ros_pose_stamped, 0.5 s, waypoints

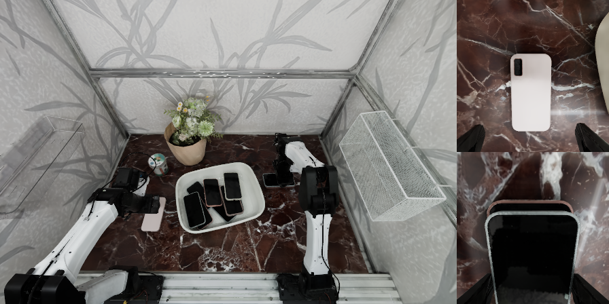R 430 -276 30, -3 -7 -100, -100 -8 4, 72. L 259 295 114, 33 1 -94, -1 -100 -1, 87. Camera -60 -28 847, 62 0 -78, 0 -100 0
right_pose: {position: {x: 0.4296, y: -0.2761, z: 0.0300}, orientation: {x: 0.734, y: -0.678, z: 0.013, w: 0.038}}
right_gripper: {position: 0.0721}
left_pose: {position: {x: 0.2586, y: 0.2947, z: 0.1144}, orientation: {x: -0.986, y: 0.005, z: -0.166, w: 0.004}}
left_gripper: {position: 0.0874}

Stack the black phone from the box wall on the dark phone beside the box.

right_pose: {position: {x: 0.4312, y: -0.2832, z: 0.0422}, orientation: {x: 0.729, y: -0.683, z: 0.026, w: 0.037}}
right_gripper: {position: 0.0566}
left_gripper: {position: 0.0882}
